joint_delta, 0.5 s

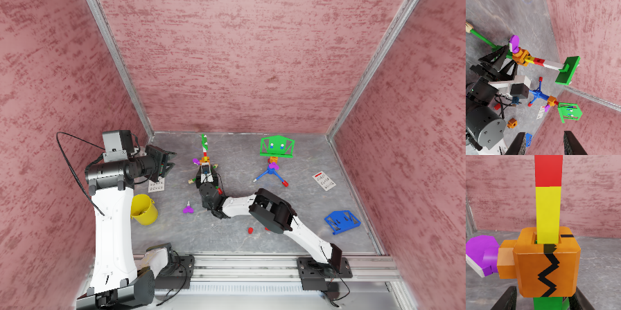R joints 63 147 97 50 54 2, 397 186 124, 99 17 1, 17 -99 -1, 48. L joints 13 63 84 -68 35 -62, 267 269 357, 68 -43 -60, 54 -27 80, 34. Camera -120 75 863, 63 -2 -78, 0 -100 3

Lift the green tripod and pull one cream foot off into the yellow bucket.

R493502498486484503499 L500500500500501500501
